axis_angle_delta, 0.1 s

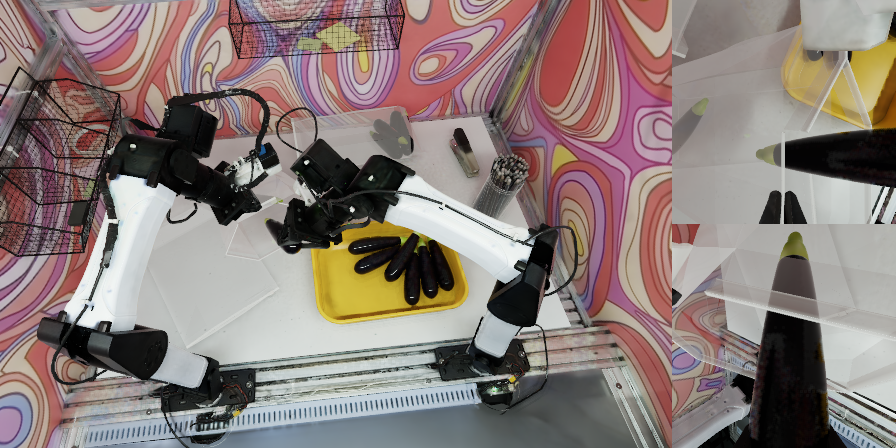R 208 83 264, 1 65 -76, 3 -76 -65, 35. L 279 146 291, 20 -45 -87, -91 -42 1, 1. Camera -114 14 865, 50 -3 -86, -10 -99 -3

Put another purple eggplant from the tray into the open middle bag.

right position: 1.6 1.5 -0.1; rotation: 0.70 -0.71 -0.01 2.9; gripper: 2.1
left gripper: 0.0
